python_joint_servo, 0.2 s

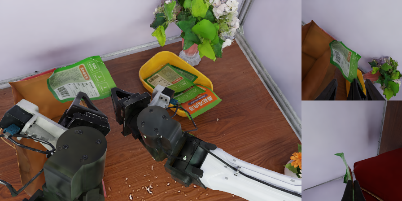R joints 39 99 69 21 20 108, 446 -9 269, 93 33 -18, -25 20 -95, 5. L joints -45 87 86 -24 -41 -61, 389 72 357, 95 -3 -32, 20 -72 66, 46. Camera 154 -3 774, 44 -14 -89, -31 -95 -1
right.servo_j([0.687, 1.726, 1.201, 0.371, 0.355, 1.892])
right.gripper.move(0.005)
left.servo_j([-0.782, 1.522, 1.508, -0.412, -0.708, -1.068])
left.gripper.move(0.046)

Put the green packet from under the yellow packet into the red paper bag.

right.servo_j([0.695, 1.741, 1.261, 0.406, 0.354, 1.893])
right.gripper.move(0.000)
